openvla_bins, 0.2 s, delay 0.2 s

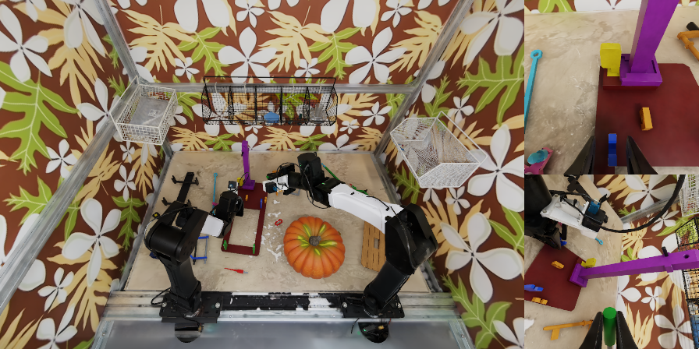R 35 9 836, -76 -10 65, -10 -96 -27, 12. L -118 114 979, 11 -29 95, 99 9 -9, 28. Camera 881, 0 -63 -78

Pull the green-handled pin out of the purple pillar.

141 134 135 115 141 134 0 128 128 128 128 128 128 77
